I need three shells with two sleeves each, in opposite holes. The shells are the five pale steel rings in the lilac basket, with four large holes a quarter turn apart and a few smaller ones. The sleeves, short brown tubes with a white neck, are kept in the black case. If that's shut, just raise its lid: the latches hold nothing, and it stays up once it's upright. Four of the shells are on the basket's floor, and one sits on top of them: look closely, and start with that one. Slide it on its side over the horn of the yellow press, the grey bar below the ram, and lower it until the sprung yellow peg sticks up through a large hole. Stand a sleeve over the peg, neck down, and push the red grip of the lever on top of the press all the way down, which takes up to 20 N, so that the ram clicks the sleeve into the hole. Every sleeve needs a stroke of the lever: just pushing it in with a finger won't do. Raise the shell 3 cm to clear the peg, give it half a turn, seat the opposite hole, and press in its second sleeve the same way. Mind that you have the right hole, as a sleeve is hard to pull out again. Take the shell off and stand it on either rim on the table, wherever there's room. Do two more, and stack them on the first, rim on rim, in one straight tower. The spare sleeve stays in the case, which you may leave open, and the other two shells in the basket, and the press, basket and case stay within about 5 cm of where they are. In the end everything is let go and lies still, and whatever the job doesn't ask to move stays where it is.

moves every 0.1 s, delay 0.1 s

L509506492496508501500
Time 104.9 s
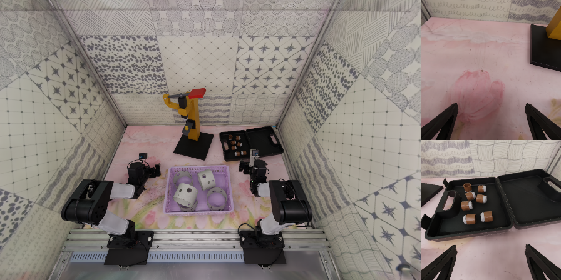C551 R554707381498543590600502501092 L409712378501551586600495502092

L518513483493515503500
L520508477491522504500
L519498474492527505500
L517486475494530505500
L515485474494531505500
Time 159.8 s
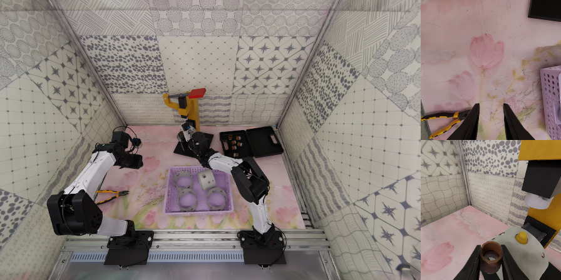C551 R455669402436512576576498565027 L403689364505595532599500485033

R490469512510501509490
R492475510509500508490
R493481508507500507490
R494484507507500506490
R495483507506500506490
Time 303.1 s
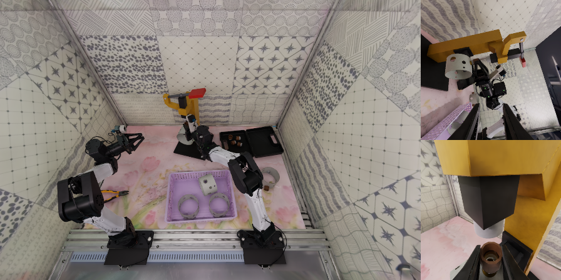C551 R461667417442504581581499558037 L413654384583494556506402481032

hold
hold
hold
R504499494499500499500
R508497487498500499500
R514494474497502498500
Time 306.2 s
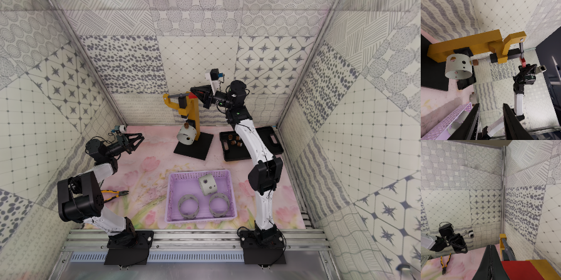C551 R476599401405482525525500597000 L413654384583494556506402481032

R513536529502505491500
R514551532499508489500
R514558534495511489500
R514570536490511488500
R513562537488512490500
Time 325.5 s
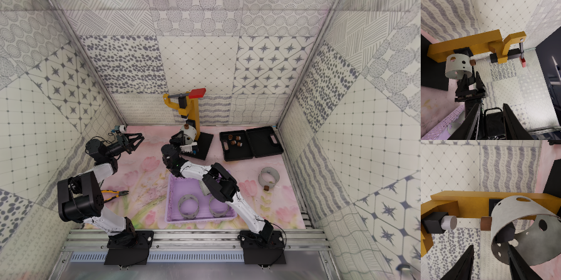C551 R458673404526498597504600500046 L413654384583494556506402481032

R506502512
R506502510501502500500
R504500507
R502499504
R501499502
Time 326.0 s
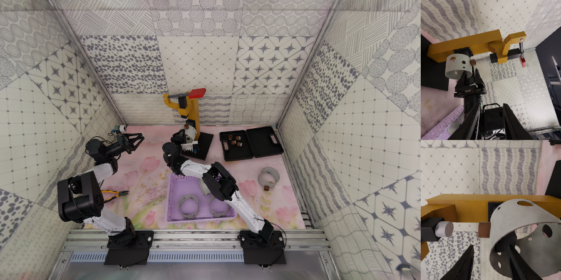C551 R459674407528498596503600501046 L413654384583494556506402481032

R502498501
R502498501
R501498501
R501499501
hold
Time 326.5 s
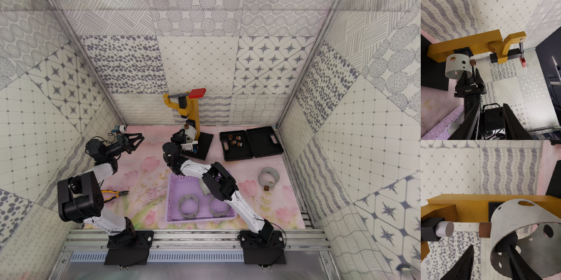C551 R459674407528497596504600502046 L413654384583494556506402481032

hold
hold
R500501501500500500460
R500501500500500500460
R500500500500500500475
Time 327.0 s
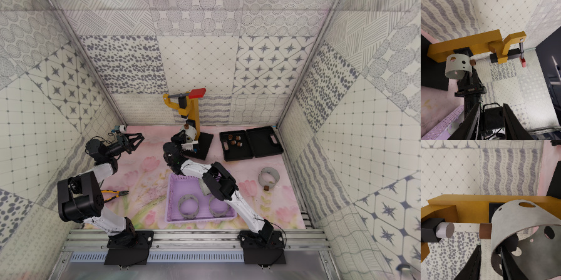C551 R459674408528497596504600502014 L413654384583494556506402481032

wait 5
R500497500499500499499
R500496500497500497499
R500477500499500499499
R501459500500500501499
R501460500
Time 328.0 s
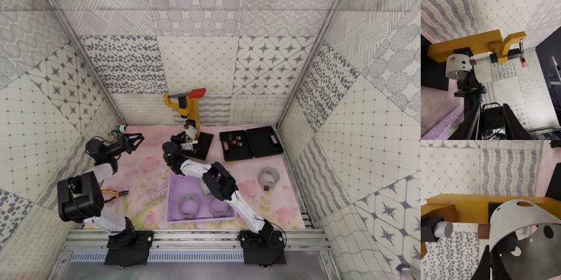C551 R459674408529498596506600500002 L413654384583494556506402481032

R502463499502499504499
R502467499503498505499
R502469499504497505499
R502467499505498506499
R502467499505498507499
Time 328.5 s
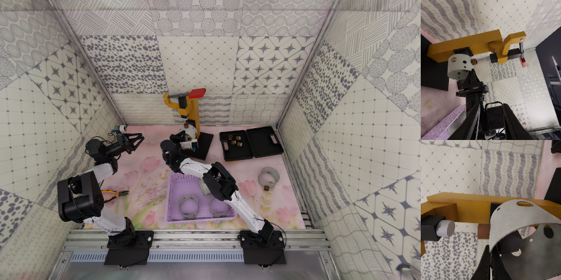C551 R459672408530500595509600497002 L413654384583494556506402481032

R502469499504498506499
R502474499504498506499
R502483499503499504499
R500494499
R499502499
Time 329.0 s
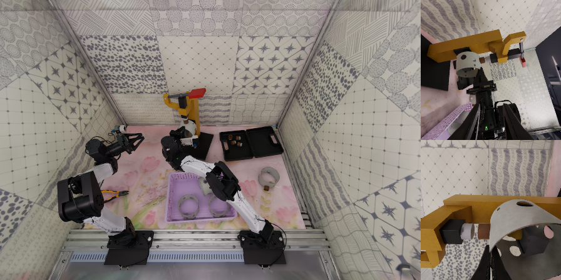C551 R460663408528498596504600501002 L413654384583494556506402481032

R499506499
R499506499
R499506499
R499506499
R499507499
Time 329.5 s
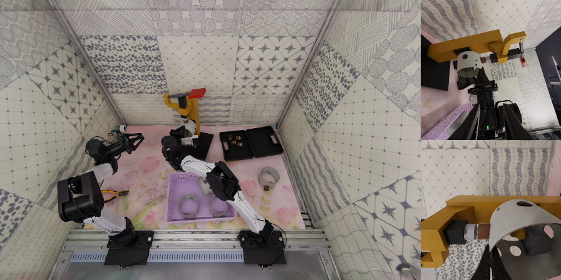C551 R460662408528497596503600502002 L413654384583494556506402481032

R499507500
R499508500
R499508500
R499507500
R500507500
R500506501
R500506501
R499504501
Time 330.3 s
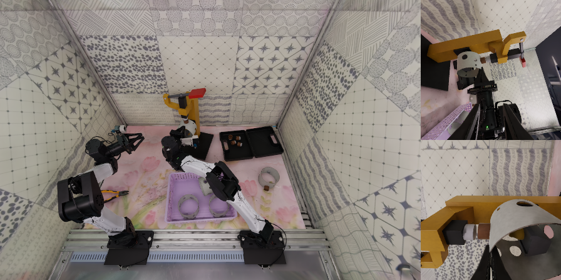C551 R460663408528497596503600502002 L413654384583494556506402481032

R499504500
R497506501497501491499
R496508501494501483499
R492510503492501476499
R489507504491500473499
R488501504491500472499
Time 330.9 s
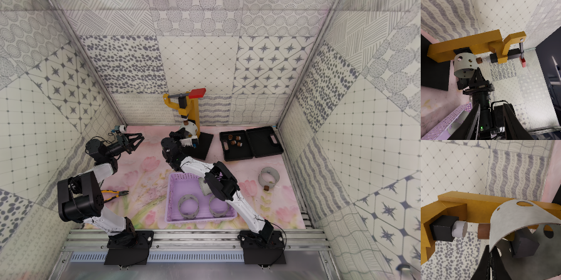C551 R459667409529498596517599497002 L413654384583494556506402481032

R488497503491499471499
R488497502491499470499
R487498501490499469499
R487501500490499469499
R486503499490499468499
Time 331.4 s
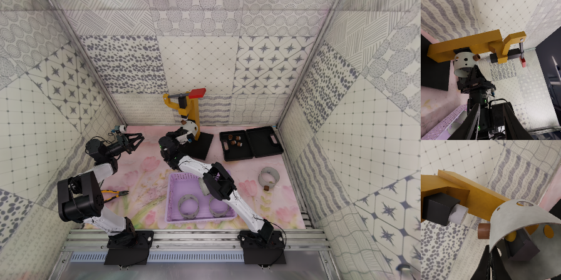C551 R456668411528499596546588488002 L413654384583494556506402481032

R486504499490498468499
R486504499490498469499
R487504499490498469499
R488503498490498469499
R489503498490498469499
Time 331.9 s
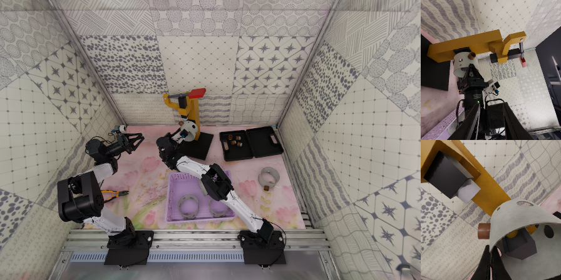C551 R453671412527500596572566480002 L413654384583494556506402481032

R489504498490498469499
R489505498490498470499
R489506498490498470499
R490506497490498470499
R491506497490498469499
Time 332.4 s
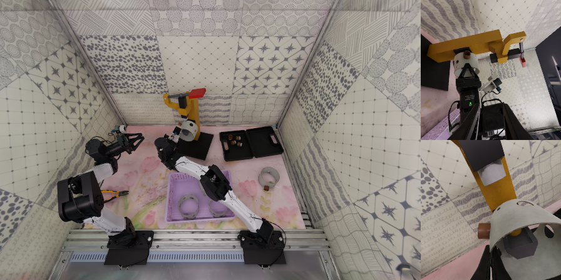C551 R450675412526502596590536475002 L413654384583494556506402481032

R492506496491497470499
R492505497491497470499
R493506496491497470499
R493508496491497470499
R494510496490497470499
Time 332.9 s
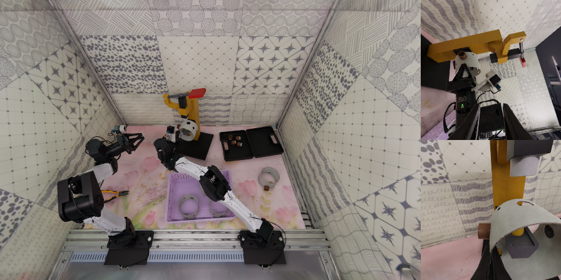C551 R450678412526503597597500474002 L413654384583494556506402481032

R494513495490497469499
R496515495489497468499
R497517495489497468499
R497514494490497469499
R498509494490497470499
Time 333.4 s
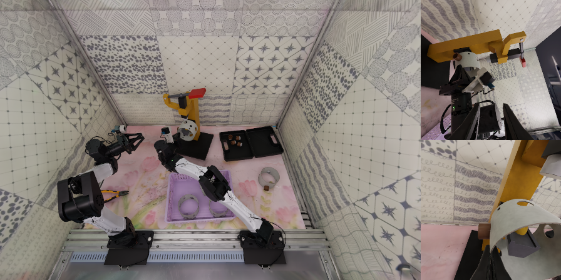C551 R450682412525506597592468478002 L413654384583494556506402481032

R500506494491497470499
R500501494491497471499
R502498493492497472499
R503490494493497474499
R504486493493497474499
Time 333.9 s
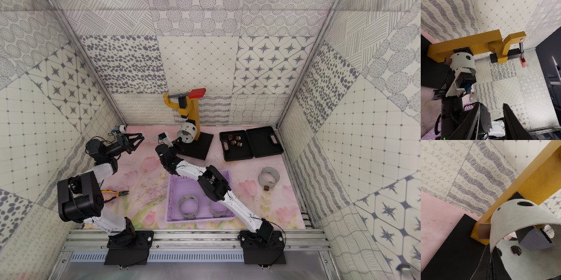C551 R452692410525510596574433488002 L413654384583494556506402481032

R505478494494496475499
R506474494494496476499
R506474495495496477499
R507473495495497477499
R508473496495497477499
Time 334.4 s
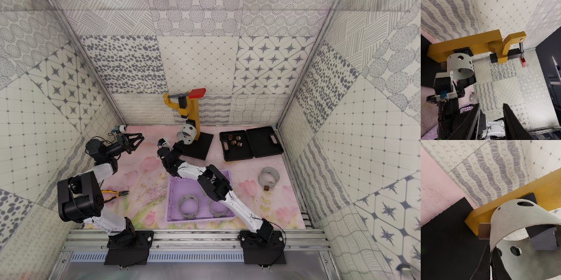C551 R454697408525513596546411500002 L413654384583494556506402481032

R509472496495497477499
R509472497495497478499
R506471498497497484499
R506470498498498488499
R507472497499498489499
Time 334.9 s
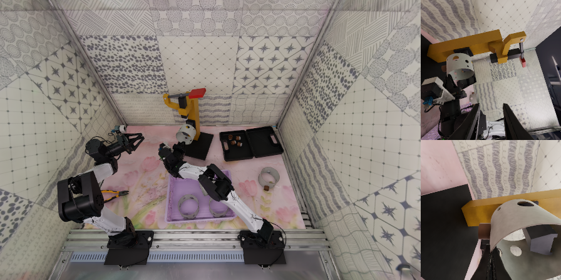C551 R457697406525515596517402511002 L413654384583494556506402481032

R509473496499498489499
R509472497499498490499
R505471499500499494499
R503470500
R501471501
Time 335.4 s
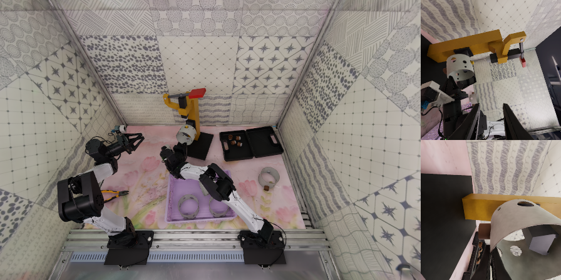C551 R460697405526516595501401516002 L413654384583494556506402481032

R501471501502499502499
R501471501503499502499
R501471501503499503499
R501472500503499503499
R501477500503500504499
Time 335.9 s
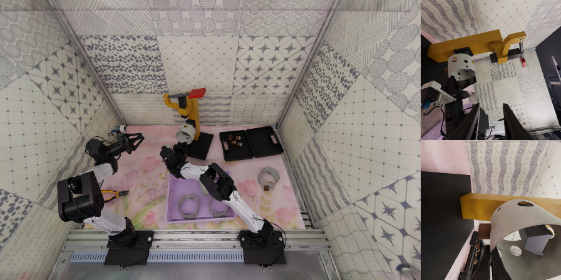C551 R460695405525515596499401516002 L413654384583494556506402481032

R501487500502501503499
R501498500
R501505501
R501506501
R501506500
R501506501
R501506501
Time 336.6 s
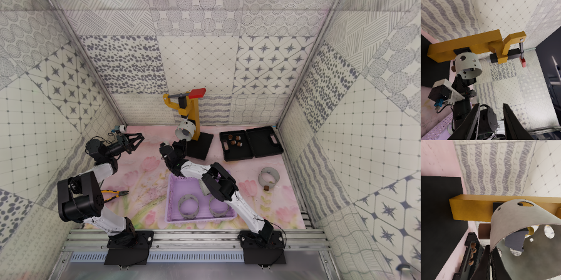C551 R460689405524514596502401514002 L413654384583494556506402481032

R501506500
R501506500
R500505500
R500505501
R500505501
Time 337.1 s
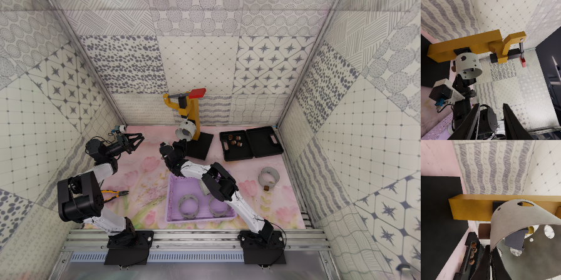C551 R460689405525514596503401513002 L413654384583494556506402481032

R499505501
R499505501
R499502501
hold
R500498500
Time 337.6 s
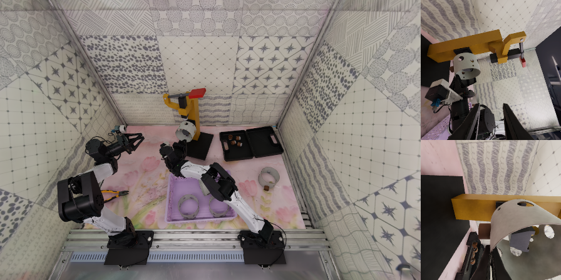C551 R460690405525514596503401514002 L413654384583494556506402481032

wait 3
R500498500501500500499
R500497501502500501499
R500501501
R501506502503500501499
R501512501
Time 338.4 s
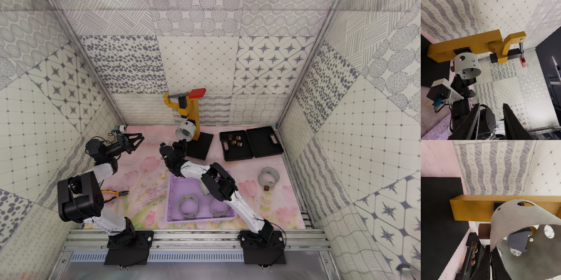C551 R459689405525513596504401512002 L413654384583494556506402481032

R502518501
R502519500
R502520499499500497499
R502519499499500497499
R502518499499500497499
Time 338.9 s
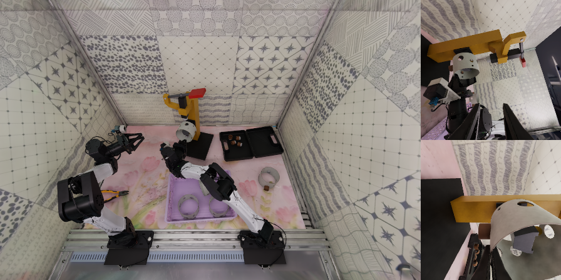C551 R459692406525511596506401510002 L413654384583494556506402481032

R502519498498499497499
R502520498498499496499
R502519498498499497499
R501515499499499497499
R501513499499499497499
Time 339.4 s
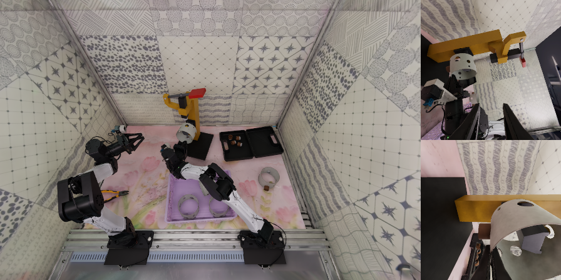C551 R460695406526512596504401511002 L413654384583494556506402481032

R501512499
R501511499
R501511499
R501510499
R500507499
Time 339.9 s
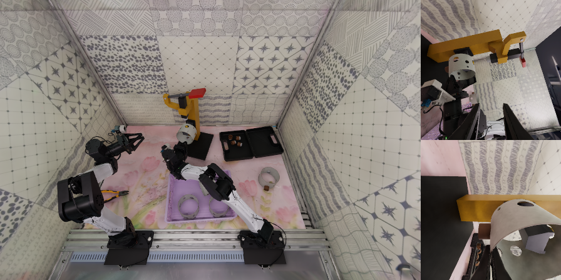C551 R460697406526511596503401511002 L413654384583494556506402481032

R500503500
hold
hold
R499500500500500501540
R499500500500500501540
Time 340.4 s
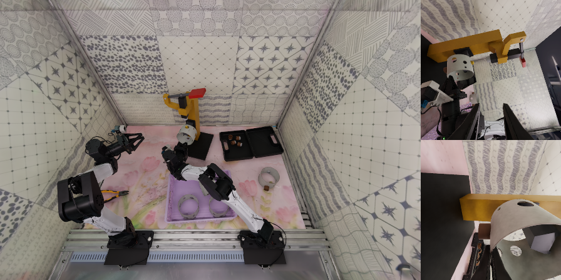C551 R460698405526511596502401511008 L413654384583494556506402481032

R499501500499500500539
R499502500499500499514
R499502500499500499508
hold
hold
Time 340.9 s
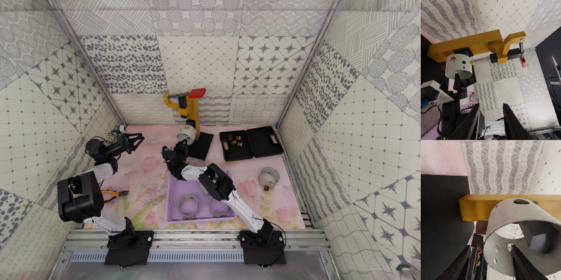C551 R460698406526511596503401511054 L413654384583494556506402481032

hold
R499500497
R498500495499499499500
R497494489499498499500
R496489483499497500500
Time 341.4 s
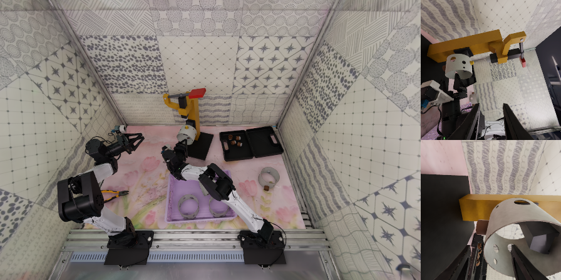C551 R460698406526512596502401511054 L413654384583494556506402481032

R498479479499496501500
R496465475499495504500
R505463470494495507481
R516470466487495509481
R517482472488496507489
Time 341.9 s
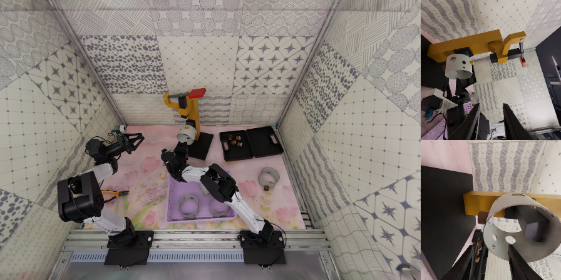C551 R462693398522519596503402519036 L413654384583494556506402481032

R524493473486497505500
R529503473484497502500
R537507469481497500500
R531499474485498501500
R533493476486498503500
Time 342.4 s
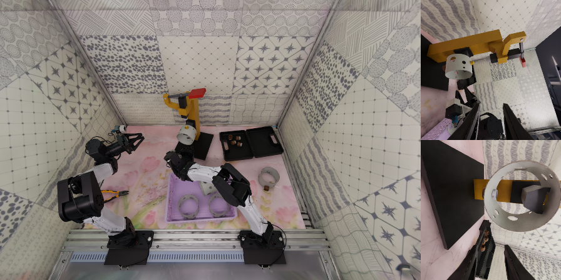C551 R471693389519535592505406535036 L413654384583494556506402481032

R538495477484498503500
R544499474482498502500
R547499477480497502500
R547501478479495503500
R541504481480495502500
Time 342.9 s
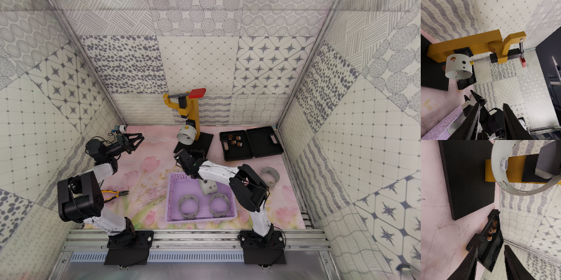C551 R485690382516552584508415552036 L413654384583494556506402481032

R541506487480495502500
R539508491480495502500
R535509492482495500500
R537510496482494500500
R535511500481493500500
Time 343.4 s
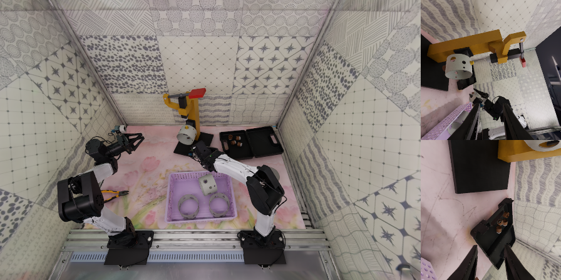C551 R502691382514570571513428568036 L413654384583494556506402481032

R530510500483493500500
R530508505483493500500
R526506509484492501500
R524507512484492501500
R528516514482494500500
